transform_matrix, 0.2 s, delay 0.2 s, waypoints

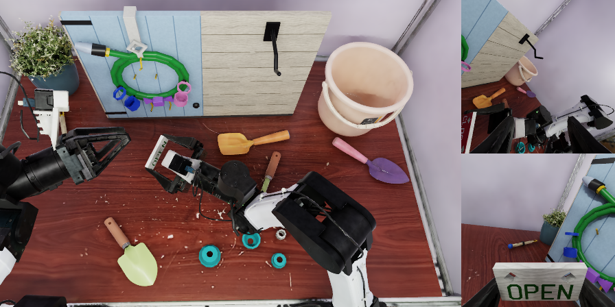R 335 102 158, 47 88 4, 83 -45 33, 75. L 280 145 337, 48 -88 0, -60 -33 73, 58. Camera -7 -7 861, 44 -6 -90, -2 -100 5
right matrix: -0.314 0.828 0.465 0.335 0.123 -0.450 0.884 0.102 0.941 0.335 0.039 0.158; gripper: 0.075
left matrix: 0.642 -0.599 0.478 0.280 0.350 -0.326 -0.879 0.145 0.682 0.731 0.000 0.337; gripper: 0.058

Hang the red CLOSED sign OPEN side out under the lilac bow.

right matrix: 0.032 0.447 0.894 0.394 0.197 -0.880 0.433 0.103 0.980 0.162 -0.116 0.110; gripper: 0.034
left matrix: 0.830 -0.490 0.266 0.206 0.238 -0.120 -0.964 0.119 0.504 0.863 0.017 0.335; gripper: 0.059
